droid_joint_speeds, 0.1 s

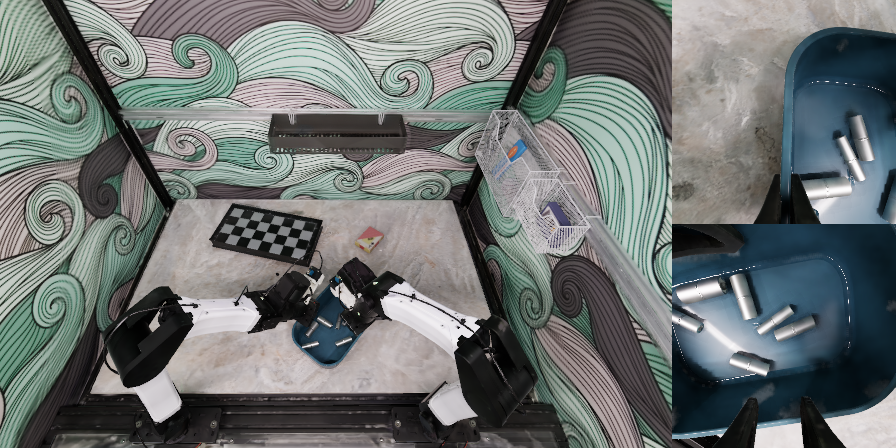R joints 37 84 55 -47 -2 -3, 227 -122 92, 16 18 -97, 66 -75 -3, 33. L joints -47 102 50 1 0 -14, 291 -9 53, 44 -47 -77, -59 -80 14, 5. Camera -131 -64 909, 65 -1 -76, 0 -100 1

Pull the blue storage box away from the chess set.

[0.00, 0.00, 0.00, 0.00, 0.00, 0.00, 0.68, 0.00, 0.00, 0.00, 0.00, 0.00, 0.00, 0.51]
